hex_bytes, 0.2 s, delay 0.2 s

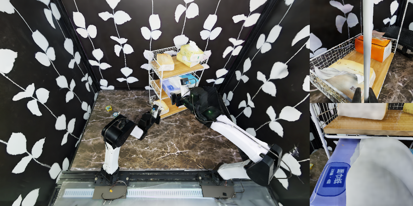R 131 511 509, -40 25 88, 91 0 42, 82. L 45 755 546, 56 15 82, 83 0 -56, 7. Camera 870, 1 77 64, 100 -1 0

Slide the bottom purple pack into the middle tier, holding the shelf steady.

74F7C48BE8037F47F49367FF8037FC800800800FFF
